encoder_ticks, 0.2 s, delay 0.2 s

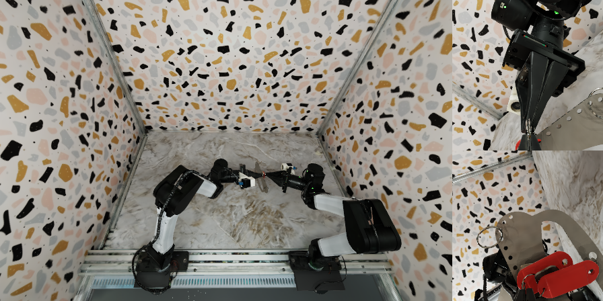R joints 3 83 26 42 -61 94, 310 -137 170, 41 90 -13, -32 1 -95, 2. L joints -38 117 53 66 51 45, 301 -94 177, 2 -100 3, -68 -4 -74, 2. Camera -144 77 874, 64 -3 -76, -1 -100 3
2086,2991,2343,2523,1350,3115,2,1614,3377,2656,2797,2629,2563,2

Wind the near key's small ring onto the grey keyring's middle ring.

2076,3031,2378,2546,1266,3106,0,1631,3406,2687,2839,2692,2533,0
